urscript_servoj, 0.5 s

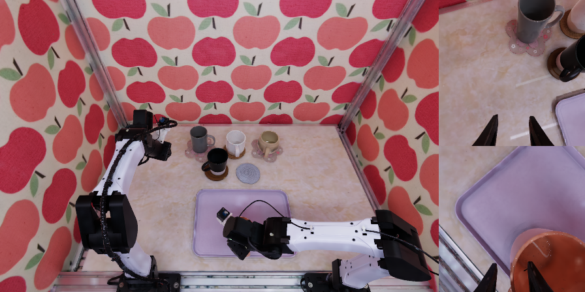R joints 76 88 56 -32 13 25, 125 27 98, 32 35 -88, 74 -67 1, 34. L joints 2 94 85 -51 11 15, 411 284 202, 49 -18 -85, -30 -95 3, 35. Camera -128 77 882, 64 0 -77, 0 -100 0
servoj([1.3204, 1.5367, 0.9698, -0.5575, 0.2289, 0.4313]) # right
rq_move(161) # right
servoj([0.0350, 1.6386, 1.4792, -0.8867, 0.1945, 0.2627]) # left
rq_move(161) # left

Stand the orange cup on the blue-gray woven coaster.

rq_move(159) # right
servoj([0.0593, 1.6460, 1.4199, -0.8714, 0.1538, 0.2745]) # left
